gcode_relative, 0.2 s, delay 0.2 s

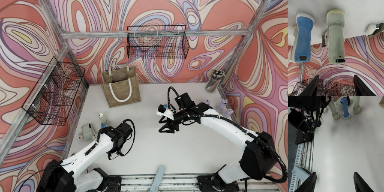R 243 -14 199, -10 79 -61, 95 -12 -30, 63. L 205 329 148, 40 70 -59, -86 51 1, 59. Camera -94 65 882, 63 1 -78, -1 -100 -2

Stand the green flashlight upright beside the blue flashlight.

M2
